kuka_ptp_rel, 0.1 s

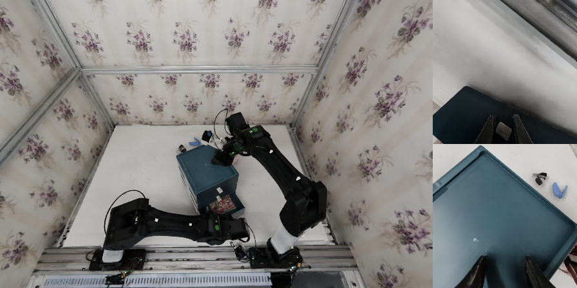R joints 24 95 92 -60 -25 -39, 323 -74 233, 21 56 -80, 94 -34 1, 41. L joints -84 115 78 -32 -23 70, 119 -128 40, 44 -26 -86, -41 79 -45, 15. Camera -140 -69 866, 65 -1 -76, -1 -100 0

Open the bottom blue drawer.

R: PTP_REL {A1 0.10, A2 0.07, A3 0.12, A4 -0.07, A5 0.12, A6 0.05}
R: GRIP(40.2)
L: PTP_REL {A1 -1.73, A2 1.42, A3 2.26, A4 -1.55, A5 -0.93, A6 -1.81}
L: GRIP(11.4)
